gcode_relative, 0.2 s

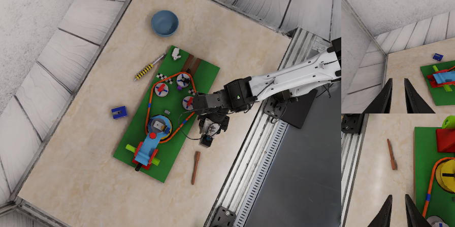R 217 -15 87, -5 57 -82, 100 5 -3, 27. L 326 345 320, 91 5 -40, -7 -96 -27, 23. Camera 318 72 845, 6 -12 -99, -89 -46 0

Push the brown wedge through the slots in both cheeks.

T1 G91 G1 X-1.7 Y11.7 Z-7.7 A0.8 B-0.2 C2.6 S26.3
T2 G91 G1 X-0.1 Y-0.1 Z-0.4 A0.0 B0.2 C-0.1 S22.9
